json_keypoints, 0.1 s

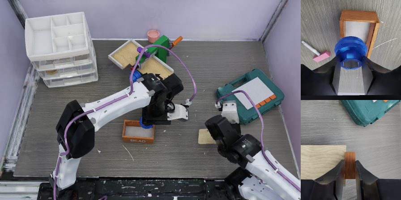R 190 -303 122, 71 -35 -62, -11 -91 39, 17. L 243 3 124, 4 -9 -100, -100 5 -5, 33. Camera -153 4 980, 49 -1 -87, -1 -100 0
{"right": {"points": [105.2, -261.4, 196.3, 191.8, -286.6, 115.1, 187.7, -320.1, 129.5]}, "left": {"points": [237.9, 13.8, 243.0, 216.5, 4.8, 122.3, 269.6, 2.2, 124.8]}}

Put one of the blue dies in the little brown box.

{"right": {"points": [105.1, -261.4, 196.3, 190.9, -293.9, 118.2, 188.6, -312.8, 126.3]}, "left": {"points": [231.3, 15.7, 228.2, 212.1, 17.4, 108.0, 252.9, 14.3, 108.4]}}
